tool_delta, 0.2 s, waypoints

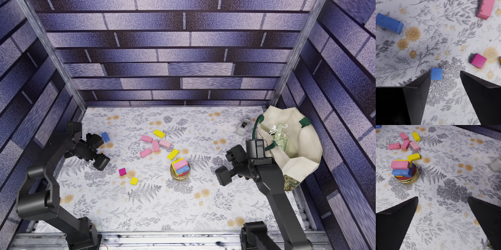R 167 715 379, -33 78 54, 86 2 50, 82. L -406 805 460, 19 94 26, 83 -1 -55, 48. Camera 888, 0 77 64, 100 0 0

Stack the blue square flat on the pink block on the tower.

R500500500500500500500 L482484524498500507501
